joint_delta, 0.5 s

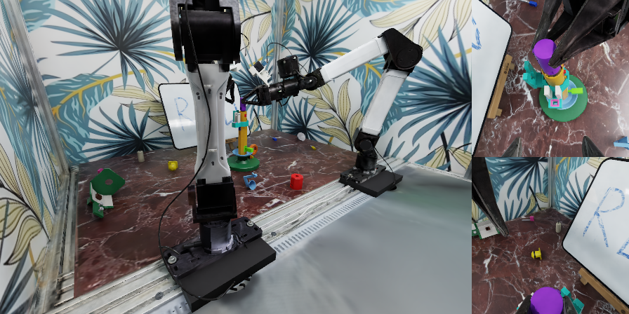R joints 33 78 50 13 -20 -7, 335 -17 262, 56 78 -26, 81 -58 1, 23. L joints -23 86 86 -54 31 48, 313 74 276, 24 -67 -70, -97 -19 -15, 46. Camera -301 462 349, 77 -53 -36, -57 -82 0

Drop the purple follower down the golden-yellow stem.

R498514484518493498497 L500500500500500500501
